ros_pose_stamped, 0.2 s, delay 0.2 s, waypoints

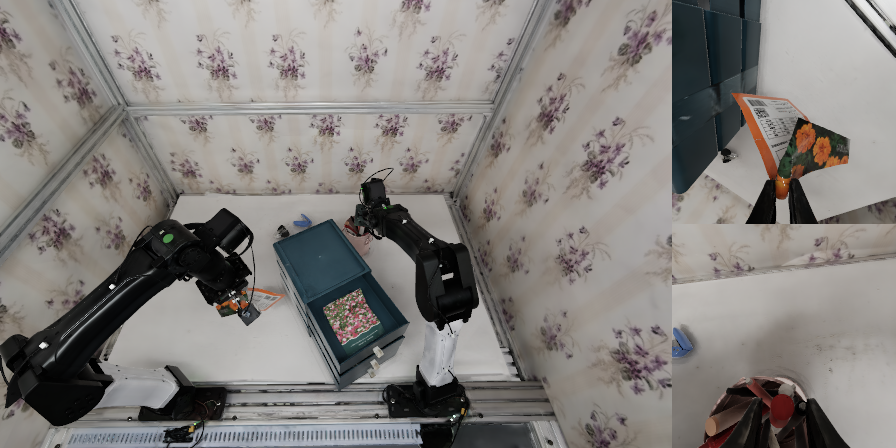R 506 -181 143, 69 6 -73, -5 -99 -13, 30. L 190 143 247, 18 -14 -97, -61 76 -23, 7. Camera -140 -69 866, 65 -1 -76, -1 -100 0
right_pose: {position: {x: 0.5060, y: -0.1811, z: 0.1432}, orientation: {x: -0.928, y: 0.046, z: -0.367, w: 0.052}}
right_gripper: {position: 0.0297}
left_pose: {position: {x: 0.1901, y: 0.1430, z: 0.2469}, orientation: {x: -0.332, y: 0.936, z: -0.099, w: 0.063}}
left_gripper: {position: 0.0074}

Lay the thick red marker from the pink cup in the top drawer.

right_pose: {position: {x: 0.5081, y: -0.1809, z: 0.1439}, orientation: {x: -0.925, y: 0.046, z: -0.373, w: 0.053}}
right_gripper: {position: 0.0299}
left_pose: {position: {x: 0.1903, y: 0.1428, z: 0.2467}, orientation: {x: -0.332, y: 0.936, z: -0.097, w: 0.059}}
left_gripper: {position: 0.0000}
